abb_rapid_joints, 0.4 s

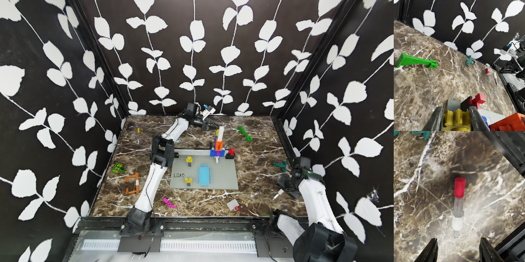R joints -21 57 37 -57 6 25, 161 -386 88, 17 -17 -97, -74 -67 -1, 44. L joints -21 153 141 -33 73 12, 496 -58 166, -15 -97 -20, -85 2 53, 28. Camera -124 59 883, 63 0 -77, 1 -100 1
T_ROB_R: MoveAbsJ [-21.0,57.0,36.7,-57.1,5.9,24.7], vmax, fine, tool0;
T_ROB_R: g_MoveTo 44.2;
T_ROB_L: MoveAbsJ [-21.3,153.4,140.5,-33.1,72.7,11.5], vmax, fine, tool0;
T_ROB_L: g_MoveTo 28.2;

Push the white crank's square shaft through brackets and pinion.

T_ROB_R: MoveAbsJ [-20.8,61.8,32.4,-48.1,7.4,28.5], vmax, fine, tool0;
T_ROB_R: g_MoveTo 43.4;
T_ROB_L: MoveAbsJ [-21.3,153.4,140.5,-33.1,72.7,11.4], vmax, fine, tool0;
T_ROB_L: g_MoveTo 0.0;
